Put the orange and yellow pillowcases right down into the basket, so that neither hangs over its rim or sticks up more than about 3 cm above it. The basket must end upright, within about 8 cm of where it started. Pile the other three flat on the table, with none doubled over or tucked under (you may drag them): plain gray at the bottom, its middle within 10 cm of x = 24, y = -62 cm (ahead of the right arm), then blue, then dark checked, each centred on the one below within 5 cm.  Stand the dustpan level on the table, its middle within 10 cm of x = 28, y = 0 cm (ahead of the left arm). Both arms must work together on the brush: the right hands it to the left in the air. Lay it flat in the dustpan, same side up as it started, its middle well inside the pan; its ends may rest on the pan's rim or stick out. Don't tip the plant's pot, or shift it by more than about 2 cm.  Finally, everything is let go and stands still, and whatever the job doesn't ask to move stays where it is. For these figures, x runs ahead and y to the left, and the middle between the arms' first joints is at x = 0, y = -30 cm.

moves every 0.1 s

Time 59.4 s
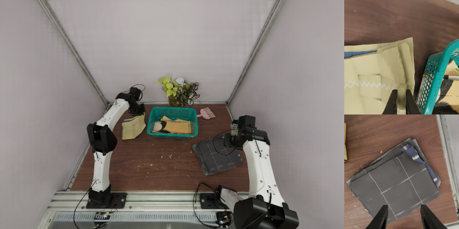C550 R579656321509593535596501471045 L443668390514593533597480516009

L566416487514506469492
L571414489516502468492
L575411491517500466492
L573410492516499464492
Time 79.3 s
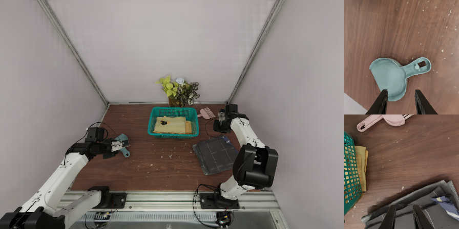C550 R572671357491592538596518481022 L417671324520588543529537412037

R481511573510496512494 L533488505503450472500
R481511572509496512491 L530486509504448473506
R480513571509495512493 L528486511505447473500
R480514569508495513493 L528485513507447473506
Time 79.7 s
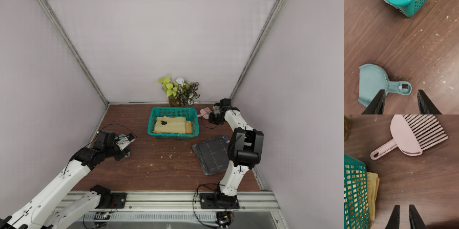C550 R568677379480588544595528486011 L432666322523582552568525431043

R480515568507495513500 L529483514509446472500
R479515567507495513491 L537481516513449471505
R479516566506495513493 L543480517517452470500
R483511543504496510500 L550480518522464472500
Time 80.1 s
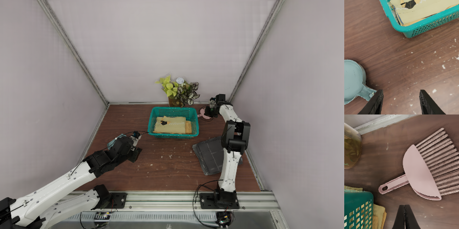C550 R564683401470582549592538493000 L449663321521574564591509459048

R487506520502497507500 L553477519528474474500
R491503501499498505500 L556476519532486477500
R494498500500499504500 L558479517534493480500
R495499500500499503500 L561478515535498482500
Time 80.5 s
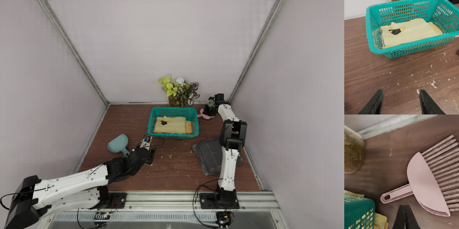C550 R563684403467581549591541494000 L470662321529554579593502464049

R495499500500499503500 L564474514536502482500
R496499500 L565470512537504482500
R497500500 L565466510537505482500
L542466508529502484500
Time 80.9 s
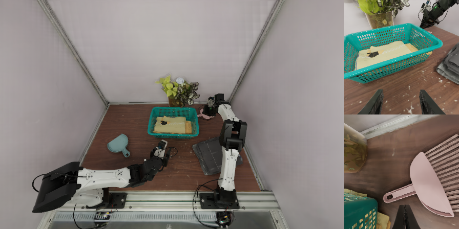C550 R562684403465580549590543495000 L492663321543528586589505454049

L520467507520499486500
L502466507514496487500
L495473507509494490500
L493484505506494493500
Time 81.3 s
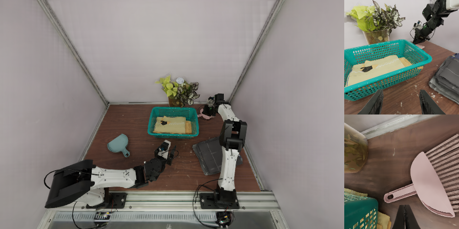C550 R561684403464580549590543495000 L496657322547515587588503452049

L493490505504495495500
L493493504503495496500
L494496503502496497500
L495500502501497499500
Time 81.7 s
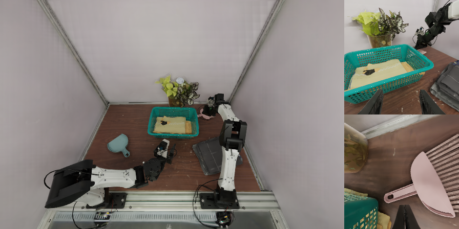C550 R561684403464580549590543495000 L495653323544510589590500456049

L497503501
L499505500
L500505500
L500503500
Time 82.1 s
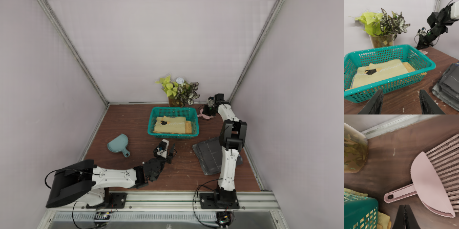C550 R561684403464580549590543495000 L495654323543509590590501457049

hold
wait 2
R493516512
R486531523
R483540528
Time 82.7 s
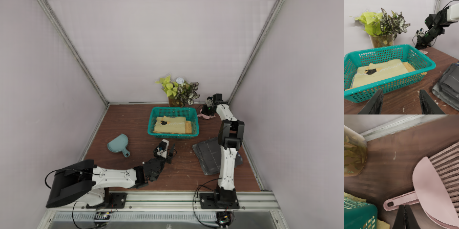C550 R559689407463579549590544496000 L495654323543509590590501457049

R483542525
R492524515
R501506511502502498500
R513505497
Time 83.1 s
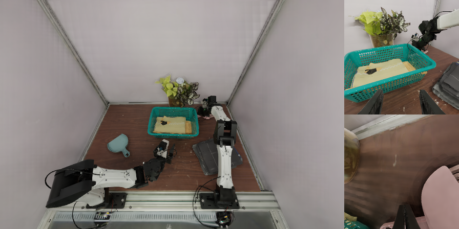C550 R554696412462579548590544497000 L495654323543510590590501457049

R521503491
R527504486
R532500481
R537499477498502498500
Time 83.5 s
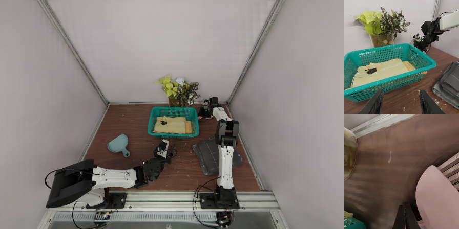C550 R557697410461578549589546497000 L495655323543510590590502457049

R538499476498502497500
R531481481497505492514
R522461486496508487510
R518455489495513479525
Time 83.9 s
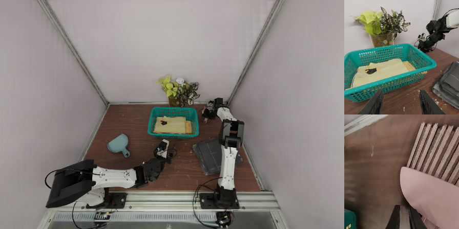C550 R565697406466581548590543492012 L495655323543510590590502457049

R519452491494517472517
R517451492495520469528
R519453492495523467519
R521464490496519475509
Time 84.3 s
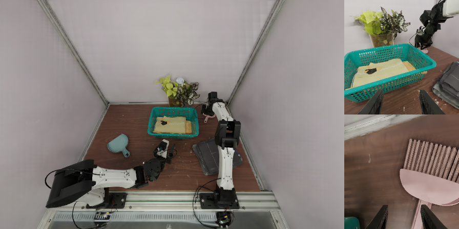C550 R566687406494589546596518478046 L495655323543510590590502457049

R522474489497514484500
R521486489497509491500
R519490490498506494500
R516488494500505496500
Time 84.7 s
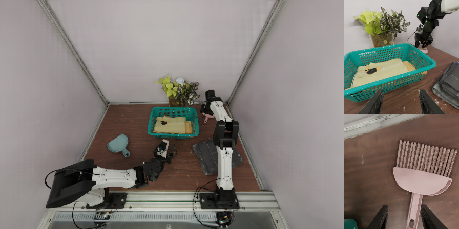C550 R567684404509590542595505470046 L495655323543510590590502457049

R514487496501504497500
R511487497501503498500
R507487498502502498500
R502487500
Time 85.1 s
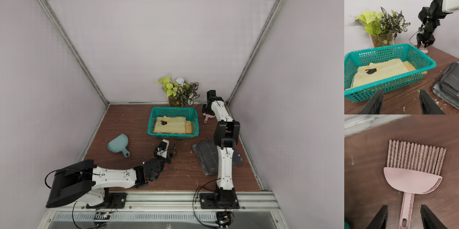C550 R571683403512590541594502467046 L495654323543510590590501457049

R499488501
R498494501
R498501500
R498507500
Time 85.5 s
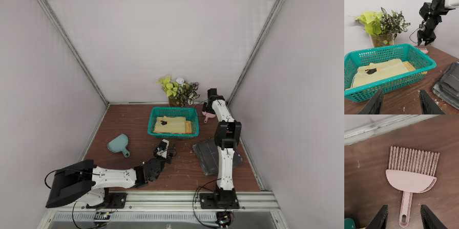C550 R571679403513589544594503466046 L495654323543510590590501457049

R498507500
R499506501
R499504501
R500504501
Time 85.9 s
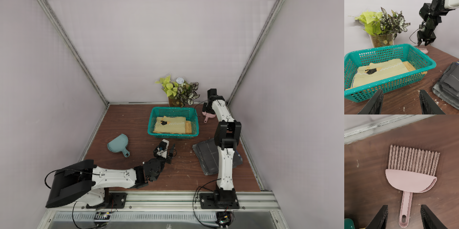C550 R571679403513589543594503466046 L495654323543510590590501457049

R500504501
R500504500
R499503501
R499503500
R499503500
R500503500
R500503500
R500503500
R504524495494508502500
R509545491489516504500
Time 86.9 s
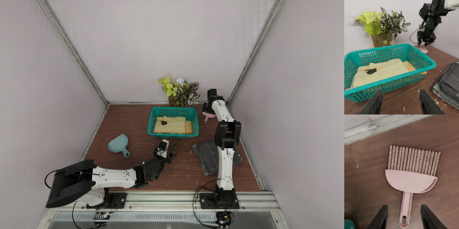C550 R571681403513589543593504464046 L495654323543510590590501457049

R508557491487516503500
R507562490485512502500
R506541490489507501500
R505517493495504500500
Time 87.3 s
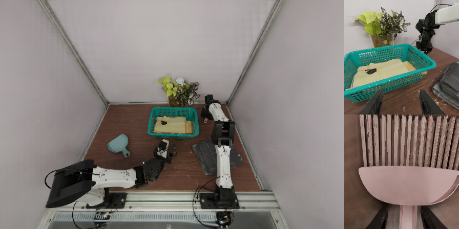C550 R571698401514594530589502455046 L495654323543510590590501457049

R505500495498503499500
R505501495498502499500
R505500496498502499460
R505500495498502499460
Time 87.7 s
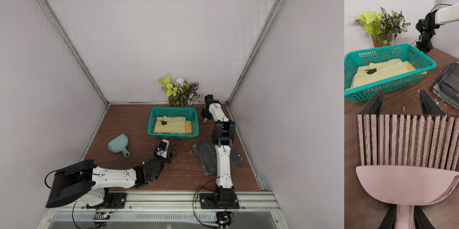C550 R572698401514594530589502454023 L495654323543510590590501457049

R504500496498502499476
R504501497499501499479
R502500498499501499479
R502500499499500499479
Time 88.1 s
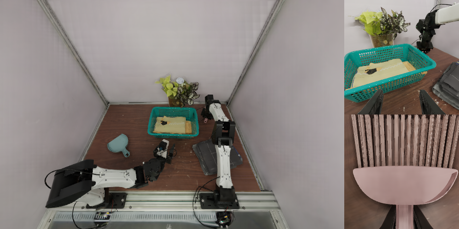C550 R572698401515595529588501453022 L495654323543510590590501457049

hold
hold
hold
R499501502
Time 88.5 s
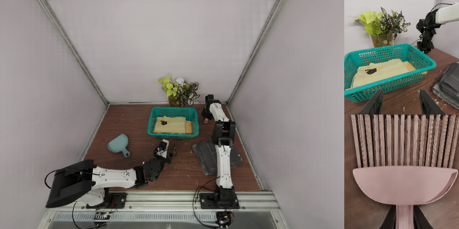C550 R573697400516595528588499452022 L495654323543510590590501457049

R498501502
R498501502
R498501502
R499501502
R499501502
R499501502
R499501502
hold
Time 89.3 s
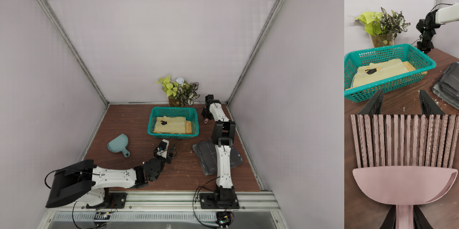C550 R573698400516595528588500452022 L495654323543510590590501457049

hold
hold
R499478500505500500490
R499456500509500500490
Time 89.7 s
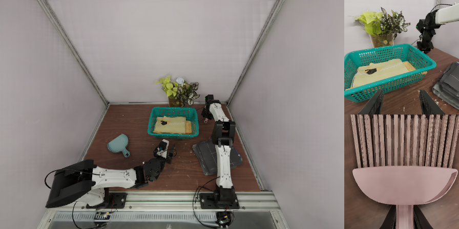C550 R573698400516594529588500452022 L495654323543510590590501457049

R499435496512500499490
R499414494514500499490
R500422498514500499490
R500421494514500499490
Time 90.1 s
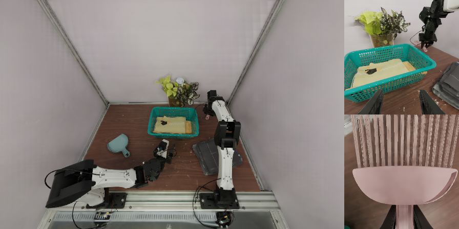C550 R573683400516592537588504452022 L495654323543510590590501457049

R499427486510500499490
R487436474506500500490
R476438465505500500490
R465452460502500500490
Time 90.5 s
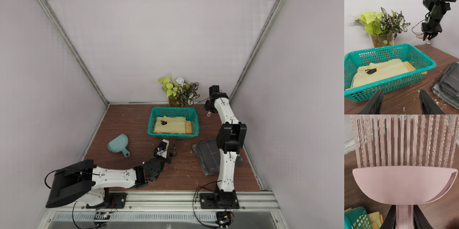C550 R570666394517589543588506454022 L495654323543510590590501457049

R459467460500500501490
R461480463498501501490
R465489463496502501490
R467490463496503501490
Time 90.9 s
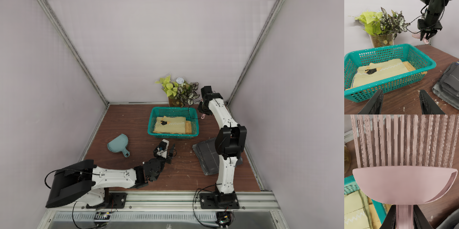C550 R556663385515590540590505456022 L495654323543510590590501457049

R467486462497503501490
R467482462498503501490
R467481462498503501490
R468482461498503501490
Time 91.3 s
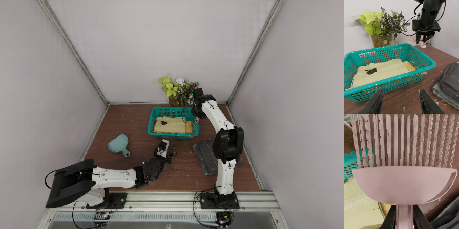C550 R544662377514592537590504457022 L495654323543510590590501457049

R469485460497503501490
R469487459496503501490
R470487460496504501490
R471487459496504501490
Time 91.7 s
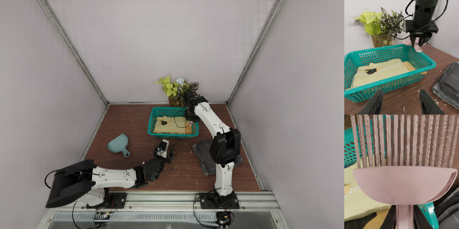C550 R531662368512594532591503458022 L495654323543510590590501457049

R472487458496504500490
R472487458496504500490
R473487459497504500490
R473486459497504500490
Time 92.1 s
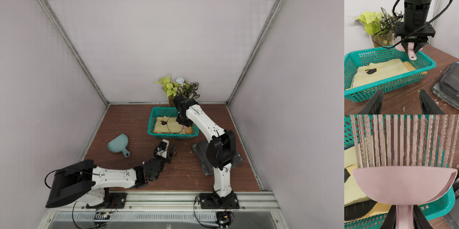C550 R519662359512595528591501458022 L495654323543510590590501457049

R476485462497504500490
R486484470498504500490
R490483475499504501490
R492485478499504501490
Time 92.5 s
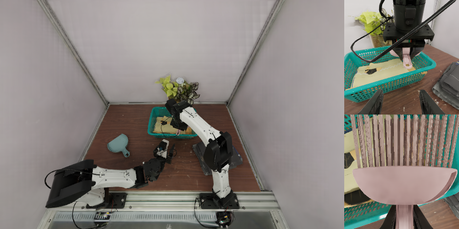C550 R511662352512596524591500458022 L495654323543510590590501457049

R492486478499504500490
R490486479
R492488481499502500490
R496490484
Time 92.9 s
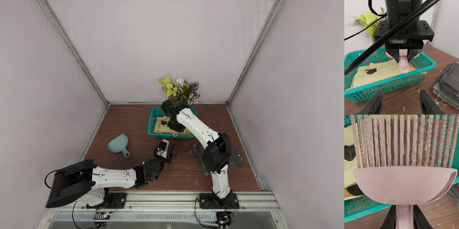C550 R507660348511596524590500457022 L495654323543510590590501457049

R498492485
R498492486498502500490
R497493485
R497493486
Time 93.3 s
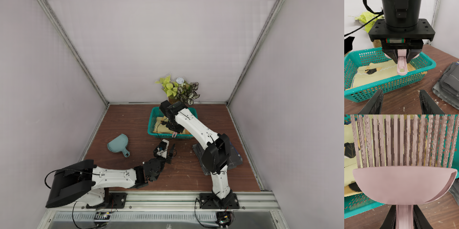C550 R505659347511596524590500457022 L495654323543510590590501457049

R499495487
R500495489
R502496490
R503496491
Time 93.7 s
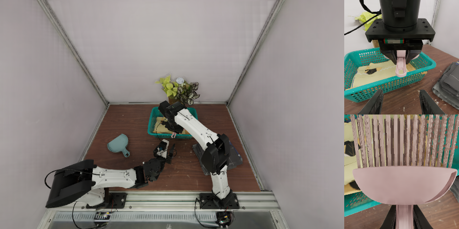C550 R504659346511597524590500456022 L495654323543510590590501457049

R503496491
R503496491
R502496492
R501496494
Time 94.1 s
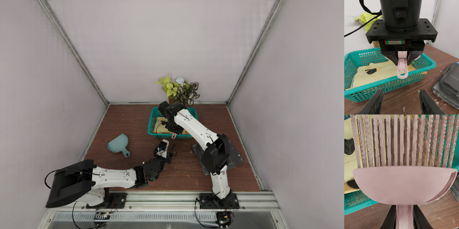C550 R505659344512597522590499456022 L495654323543510590590501457049

R501496496
R501496498
R501495499
R500496500
R500496500
R500496500
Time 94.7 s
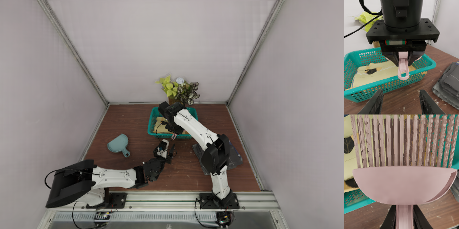C550 R505659344512597521589498455022 L495654323543510590590501457049

R500496500
R500497500
hold
hold
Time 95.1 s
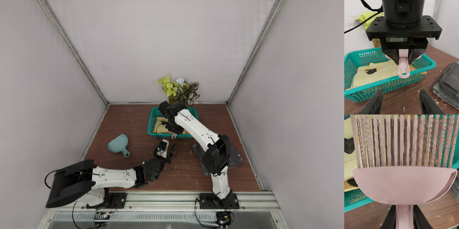C550 R505658344512597522589499455022 L495654323543510590590501457049

hold
L505501510
L509501519
L512502524
L510508518
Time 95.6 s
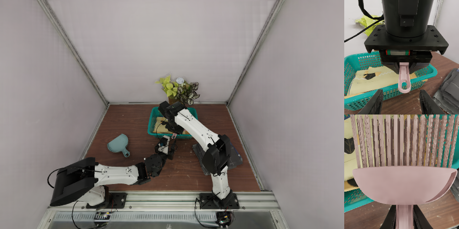C550 R505658344512597522590499455022 L497651328542508590591499458049

L509512514499502503500
L509512512499502504500
L508511513499501503500
L508511512499501503500
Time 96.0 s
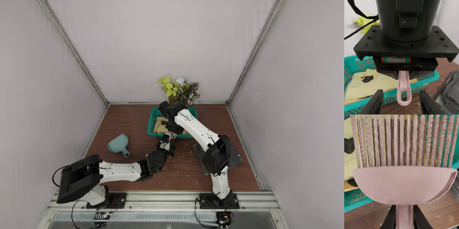C550 R505658344512597522590499455022 L499652332543508590590498457049

L507512510499501504500
L506512510499501504500
L506512510499501504500
L506513510499501504500
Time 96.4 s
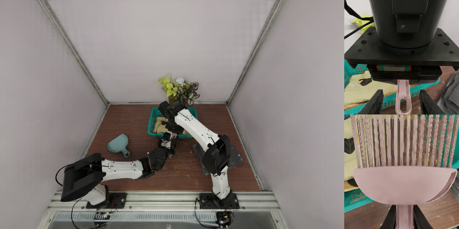C550 R505658344512597522590499455022 L500651335543508590590498457049

L505513508499501504500
L503514505499501504500
L502513503499500504500
L502512502499500504500
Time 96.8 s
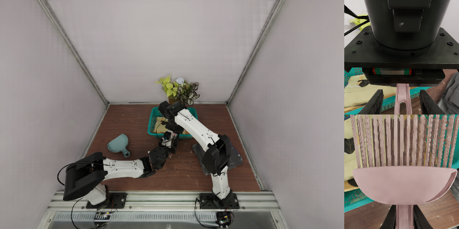C550 R505658344512597522590499455022 L501652336543508590590498457049

L502512502499500504500
L502512502499500504460
L501511502499500503460
L500507502499500502470
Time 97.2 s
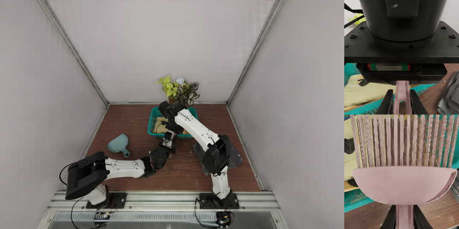C550 R505658344512597522590499455022 L501653336543509590590500457021

L500506501499500502481
L500506501499500502481
L500505501499500502481
L500505501
L500505501
L499505500
L499505500
L499505500
L499505500
L499505500
L499505500
L499505500
R499501500499500500530 L499505500
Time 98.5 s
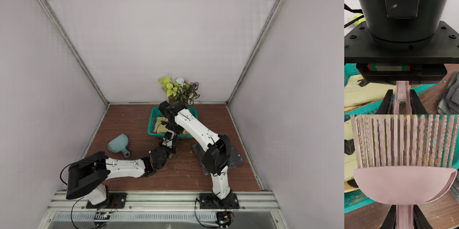C550 R505658344512597523589499455023 L501653336543509590590500457021

R500501500499500500530 L499505500
R500501500500500500524 L500504499
R503503501 L501491498502500496490
R503503501 L501483497503500493490
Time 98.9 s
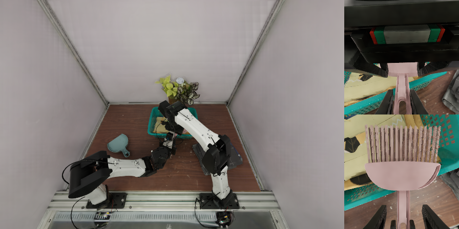C550 R504657343510597522590501456050 L501659337542515589590505457021

R503504501 L501483498504500493490
R511487507503499499500 L486489485503497494490
R518470512507498500500 L471496472501493495490
R536468507511492499500 L450501474498485497490
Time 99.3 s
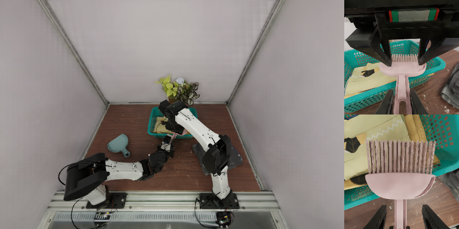C550 R505656344510597523590501457050 L497660331542515590590504457021

R553470501515487498500 L437498487497477496490
R564475492517483496500 L428499500496470496490
R562475495520480497500 L422507504494467499490
R555478501521478497500 L419514503492466502490
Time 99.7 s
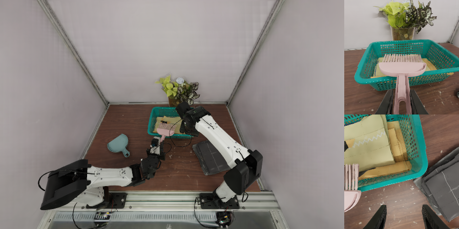C550 R526651338509594534595502470050 L478659329521517596598498479021

R554483503521477496500 L417517501492465503490
R552485502520476495500 L416519500492465504490
R551484501520475495500 L415522498493465505490
R530484505516480497500 L408527499494462508490
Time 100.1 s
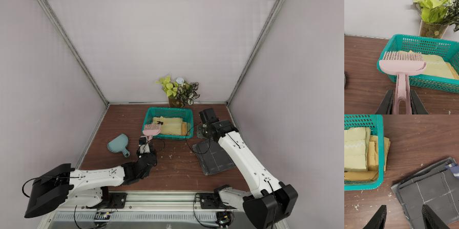C550 R547650334506587548599501486050 L459662331496525597600492506021

R509485509512484499500 L403528499495461510490
R493489513508488500500 L405527498496461510490
R493494511506492501500 L409526496497463509490
R496495509505496501500 L412526495497464509490
